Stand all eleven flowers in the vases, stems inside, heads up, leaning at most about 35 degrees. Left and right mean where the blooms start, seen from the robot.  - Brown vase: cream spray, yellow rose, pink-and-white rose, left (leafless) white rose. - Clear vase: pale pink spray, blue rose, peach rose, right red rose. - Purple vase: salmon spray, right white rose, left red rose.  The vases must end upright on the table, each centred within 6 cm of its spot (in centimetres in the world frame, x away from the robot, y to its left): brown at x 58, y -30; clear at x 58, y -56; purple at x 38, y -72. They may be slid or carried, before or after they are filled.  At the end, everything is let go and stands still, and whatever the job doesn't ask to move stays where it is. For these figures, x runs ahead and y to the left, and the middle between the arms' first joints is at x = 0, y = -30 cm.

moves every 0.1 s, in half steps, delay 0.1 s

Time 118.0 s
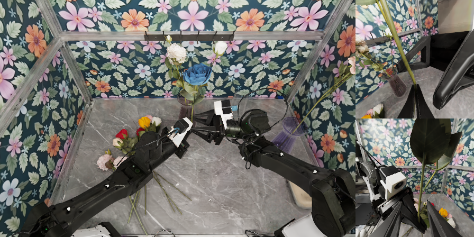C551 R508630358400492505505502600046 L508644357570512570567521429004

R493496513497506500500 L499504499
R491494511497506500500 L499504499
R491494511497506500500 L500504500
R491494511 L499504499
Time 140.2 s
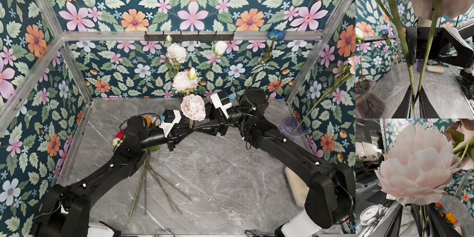C551 R507626356403505478477495597046 L508643357596504528528504404014

R488526531485512495500 L502498493
R491524528486510494500 L504498493
R492518527487512495500 L507498490
R494518525487512495500 L507498490
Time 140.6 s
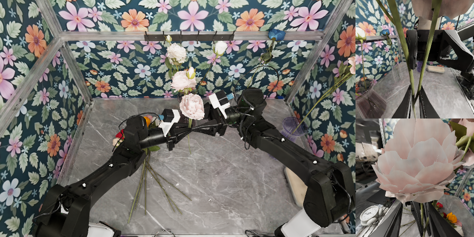C551 R506627356403506477477497597046 L508643358596504529529504404014

R495518524489510497500 L507496490
R495518524489510497500 L507498490
R512518527490510496510 L507498490
R529518530490510496510 L507498490
R542518532489510497507 L507498487
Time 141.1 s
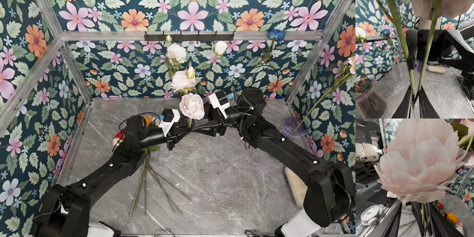C551 R507627356403506476476498597055 L507643358595504530530503405014

R554518537490512498500 L506496486503506500500
R547516532492512497500 L506496486503506500500
R528510512496504498500
R507500487 L488504520496488501500
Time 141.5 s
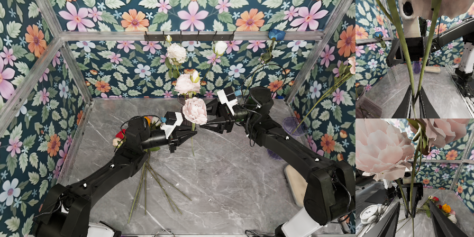C551 R514629363401506485485502599056 L510642354598503522521506403014

R500500480500494500500 L487506524496486501500
R486500477500494500500 L490506521494488503500
R477498475500492500500 L491508520494488503500
R471498475501494499500 L491508517494490503500
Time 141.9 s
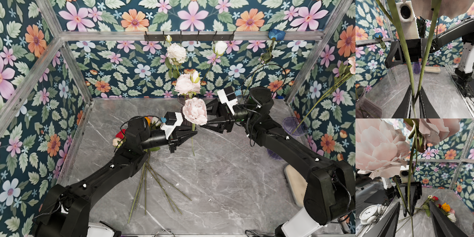C551 R513630363401506485485503599056 L510642354597502523522507403014

R479498484 L493508513496494501500
R485496490 L496506507
R485490490 L499504501
R483486488506496503500 L501504499
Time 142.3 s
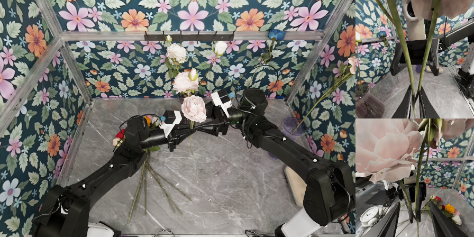C551 R509631361402507484484505599056 L509642356596503526526506404014

R482486487506496503500 L501504499
R482486490507496502500
R488484490508496503500
R493482490508496503500
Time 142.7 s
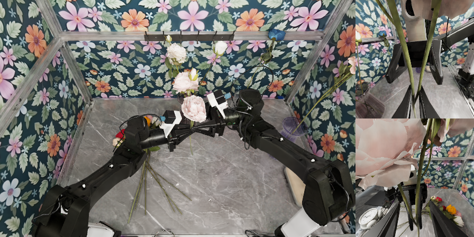C551 R507632361402507484484506599056 L509642356596503526526505404014

R497484491507496502500
R499486490507494502500
R499486490507494502500
R500486489506494503500
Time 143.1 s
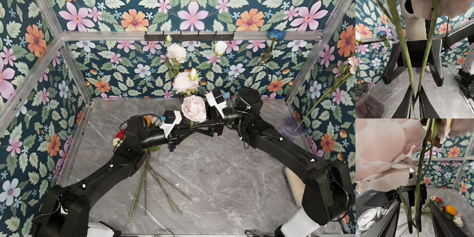C551 R506631361401507485485505599056 L509642356596503526526505404014

R500488489506494503500
R502490490504494502500
R502492490504496502500
R502492493
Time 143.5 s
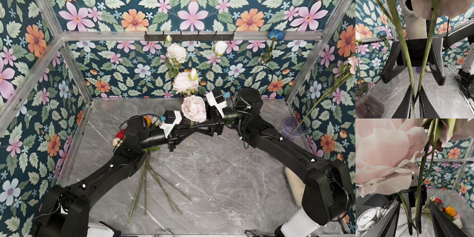C551 R506630361402507484484504599056 L509642356596503526526505404014

R500496494
R502496496
R500496497
R501498499
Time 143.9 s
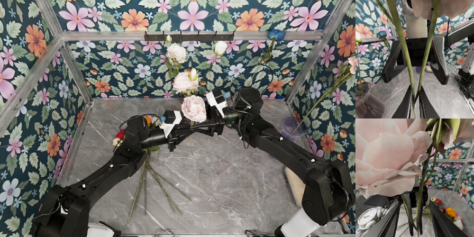C551 R506630360402507483483503598056 L509642356596503526526506404014

hold
R501498499501500501494
R501498499501500501494
R501500499500500500489
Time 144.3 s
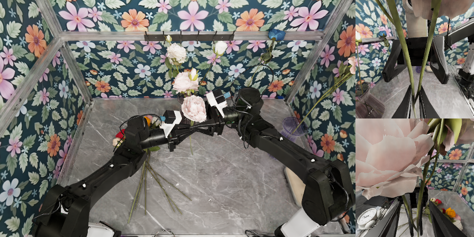C551 R506629360402506483483502598053 L509642356596503526526506404014

R501502499499500499489
R501502499497500500489
R500502500497500500489
R500502500497500500489
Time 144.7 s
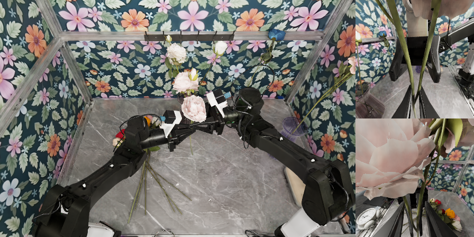C551 R506629360402506483483501598037 L509642356596503526526506404014

R500504500499500499489
R500504500499500499489
R500504500499500499489
R501504501499502499489
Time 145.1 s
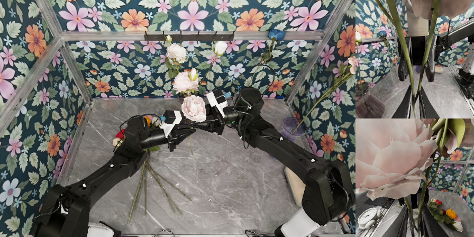C551 R506629359402506482482502598024 L509642356596503526526506404014

R501504501499502499489
R501504501499502499494
R501504501499502499494
R501502501499502499494
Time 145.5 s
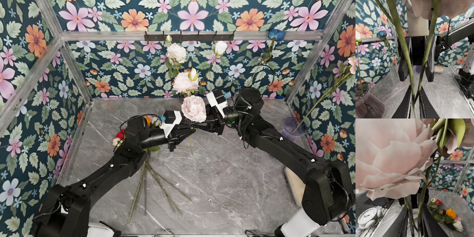C551 R506629359402506482482502598024 L509643356596503526526505404014

R501502501499502499504
hold
hold
hold
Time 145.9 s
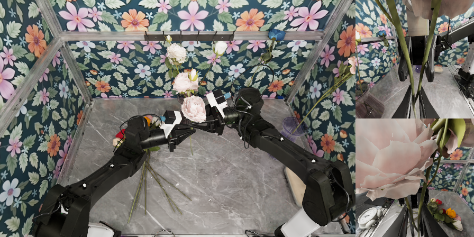C551 R506629359402507482482502598024 L509643356596504526526505404014

hold
L500498500500498500517
L500498500500498500517
L500498500500500500511
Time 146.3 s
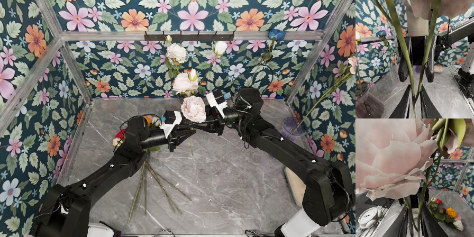C551 R506630359402507482482503598024 L509643356596504526526505404023

R499496501
R499496501
R500494500
R500496500
R500496500
R520474506 L475498491
R541454511 L449498485
R542450510 L449498485
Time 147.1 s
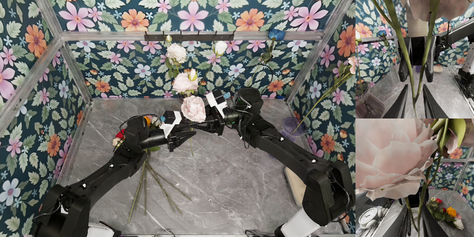C551 R507629361402507484484504599024 L506643356596503527527506404029

R548436510503502503500 L442502480496498501500
R551432507501506501500 L441512479490500504500
R541442502 L447522482487498507500
R544444514500516500500 L454534492477492514500
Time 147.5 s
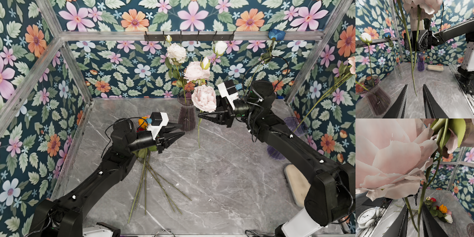C551 R516621365401506490490501599024 L496641354595503531531507405029

R543450522499528501500 L459550498467486520500
R547454535497540500500 L459564509458480526500
R550450544500548503500 L459564515457474530500
R550450552501552501500 L461560520455472531500
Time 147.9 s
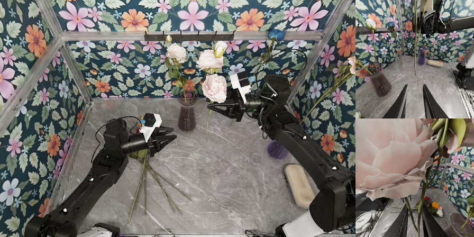C551 R523616368400506503503501600024 L491646354592515535536496407029

R550452555501552501500 L458558520457470533500
R549452558501554501500 L456560520457468533500
R551452556503554500500 L454562519457468536500
R552452555504556502500 L454566519457468536500
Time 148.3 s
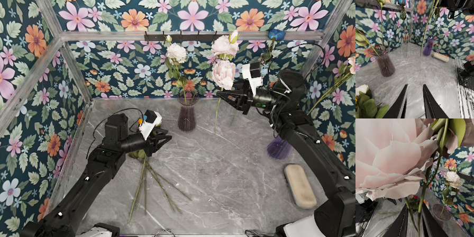C551 R532610376404505528528502596024 L486653357583535543550485415029

R555448555506556500500 L454568519455468534500
R558448555506556500500 L453570517455468534500
R558446555506556500500 L453568514455468534500
R559446554506556500500 L453562514455468534500
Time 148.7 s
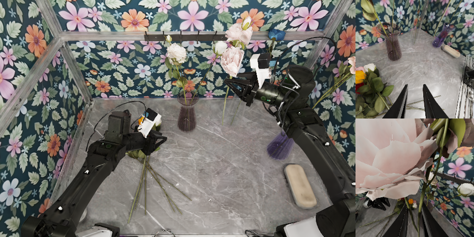C551 R542604384417505555555502583024 L480662360568558545567478429029

R561446552506558500500 L453560512455468534500
R562444551507558502500 L454560510454466533500
R564444553507558502500 L453560509454466533500
R565448557506558500500 L455560505454466533500
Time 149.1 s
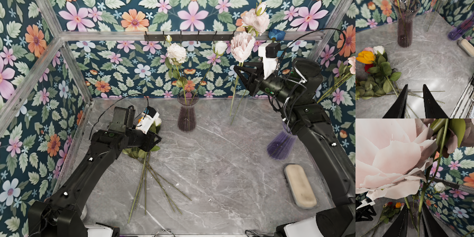C551 R550598389432504574574501568024 L475668364553573543579477442029

R565452560506558500500 L456558503454468533500
R562468571503556500500 L456556500453468531500
R560482578501554499500 L455556499453466531500
R556492582501548499500 L455556496454466533500
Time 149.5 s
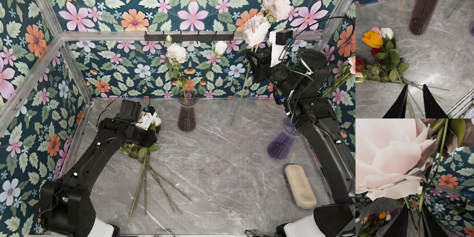C551 R561591397458501591591500542024 L468677368533589532590480462029

R554498583501544499500 L455556493452466534500
R549504580504536499500 L455554493452468534500
R545508579504530499500 L454552492452468534500
R531500553507518499500 L464538482463476525500
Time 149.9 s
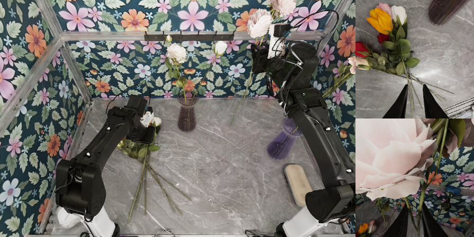C551 R567594407474504597597501526024 L464683371518596520596486477029

R527494549510514499500 L465534478464476523500
R523484542514510500500 L464530476465478522500
R522478543517508500500 L466530485467478523500
R515476536516506499500 L471528481471482519500
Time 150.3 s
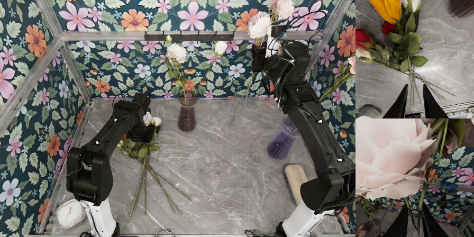C551 R571599414482507598598501518024 L461688372507599508599493489029

R512476530514504500500 L478520474476488515500
R508470526516504499500 L482508473483492511500
R508468523517504500500 L485504476486494508500
R509470524517504500500 L488506478487496507500
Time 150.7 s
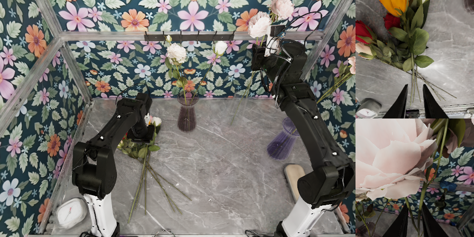C551 R573601418485507599599500515024 L459690372504600504600496493029

R508474523514504500500 L488506478487496507500
R508474523514504500500 L491506481489498505500
R508474523514502500500 L492506486491498505500
R508472520514502500500 L496504490494500503500
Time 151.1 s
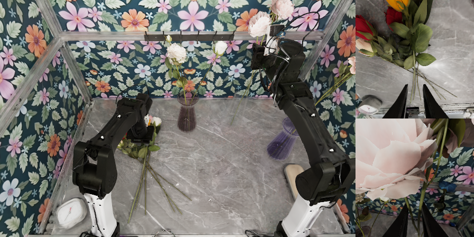C551 R574602421486507599599500514024 L458691370501600499600499494029

R505470514514502500500 L499500496
R501468510514500500500
R500466506516500499500
R500466506516500499500
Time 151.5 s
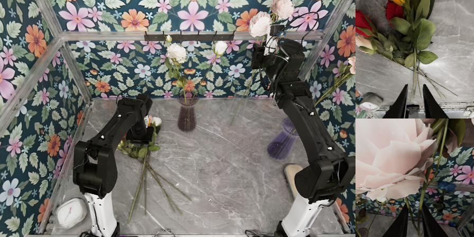C551 R575603422487507599599500513024 L458691369501600498600499494029

R500466506514500500500
R500472506511500500500
R498482504508500500500
R500494503
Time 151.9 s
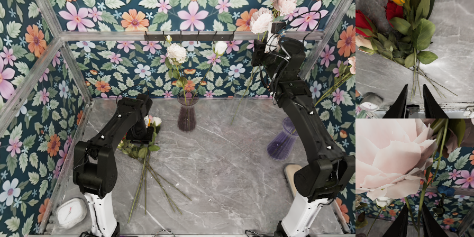C551 R575599422487501599599500513024 L458691369501600498600499494029

hold
R500506503
R500508503
R500508503
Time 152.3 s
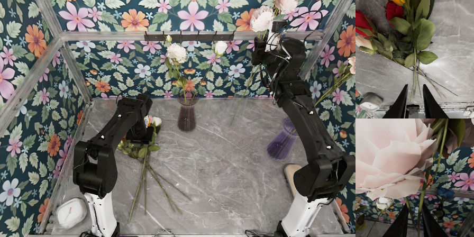C551 R575598422487499599599500513024 L458691369501600498600499494029

R500506500
R500504500
R500504500
R500504500
R500504500
R500504500
R500504500
R500504500
R500504500
R500504500
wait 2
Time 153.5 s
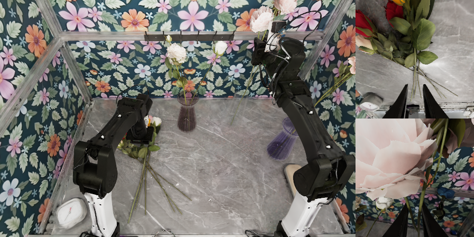C551 R575598423487500599599500513024 L458691369501600498600499494029

hold
hold
hold
R499522493 L501522507514498500494
R496544487 L500542514530496499494
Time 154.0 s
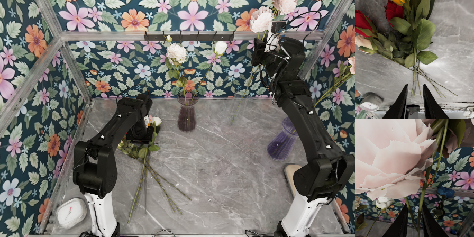C551 R575599423487501599599500513024 L458691370501600499600499494028

R495566483 L498558518542496498491
R494552473508500500500 L501546533555494497494
R497536470514500500500 L507532554555494497500
R493564481507500499500 L510528562548494496500
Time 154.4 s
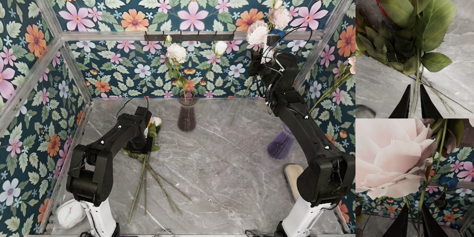C551 R575610420488500599599500512024 L457704367500599511600500495019

R490594498 L508526561535496497500
R488620508490500496500 L506526547523496498500
R488606511492500497500 L502530537516496499500
R490580512497498497500 L498540527510496502500
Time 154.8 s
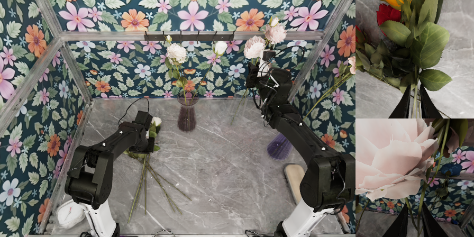C551 R575627420488505599599499512024 L458708374502597523600499496019

R491568514499498499500 L495532515507496502500
R492566518497498500500 L496518510506496500500
R494566520494498500500 L497506508506498500500
R495566521493498501500 L497502506
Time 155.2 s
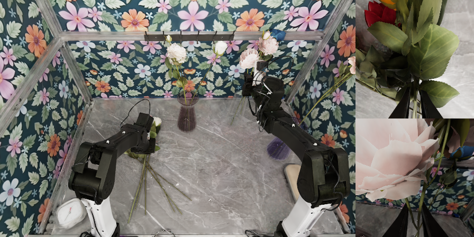C551 R575637423488509599599499512024 L458712376502597524600499496019

R497544514 L497504503
R495542513497498503500 L497504500
R494538511497498503500 L497504500
R494540511
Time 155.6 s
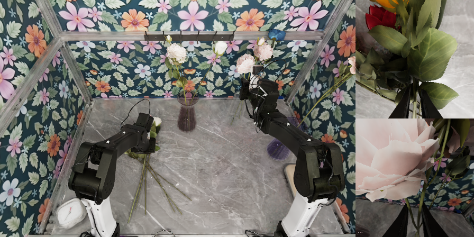C551 R574646425488514598599499512024 L458712376502597525600498496019

R494534508
R496530507498498504500
R497522506
R497520506500498503500
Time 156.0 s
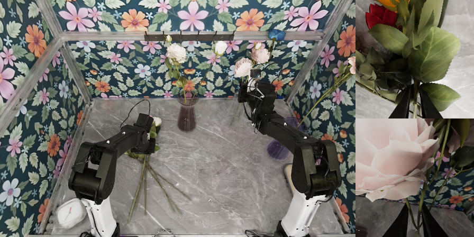C551 R574651427488517598599499512024 L458713376502597526600499496019

R497522506
R497522506498498504500
R497522506
R497522506
